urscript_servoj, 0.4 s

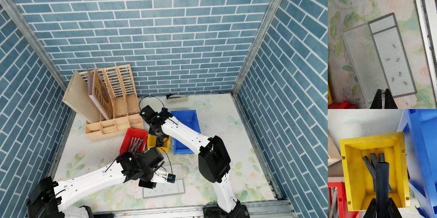R joints 41 120 108 -62 17 55, 380 -31 123, 37 -4 -93, -27 -96 -7, 13. L joints -59 89 65 -48 8 45, 149 2 109, 3 -33 -94, -96 25 -12, 3. Camera -61 -36 888, 62 -2 -79, -6 -100 -2
servoj([0.7178, 2.0999, 1.8788, -1.0772, 0.2923, 0.9639]) # right
rq_move(217) # right
servoj([-1.0383, 1.5575, 1.1326, -0.8333, 0.1382, 0.7837]) # left
rq_move(246) # left

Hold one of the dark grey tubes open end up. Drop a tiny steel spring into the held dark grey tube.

servoj([0.7798, 1.7625, 1.4812, -0.5816, 0.3202, 0.7745]) # right
rq_move(255) # right
servoj([-0.9006, 1.2107, 0.9270, -0.6325, 0.3163, 0.7116]) # left
rq_move(254) # left
